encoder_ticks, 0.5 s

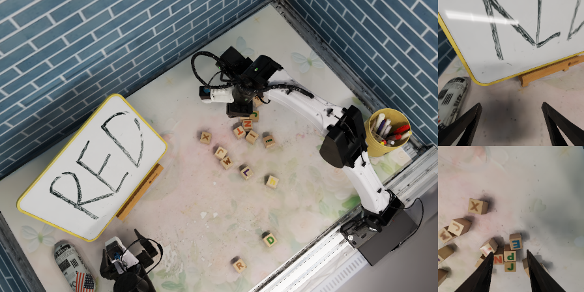R joints 12 138 131 -70 -10 -40, 503 -174 92, 16 22 -96, 79 -62 -1, 51. L joints 3 90 20 43 5 4, 377 305 73, 90 -5 -44, -7 -100 -3, 94. Camera 201 97 1107, 22 -16 -96, -61 -79 -1
2180,3624,3535,1247,1930,1594,51,2086,3070,2277,2538,2108,2091,94

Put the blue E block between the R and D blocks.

2164,3662,3505,1305,1891,1489,53,2086,3070,2277,2538,2108,2091,94
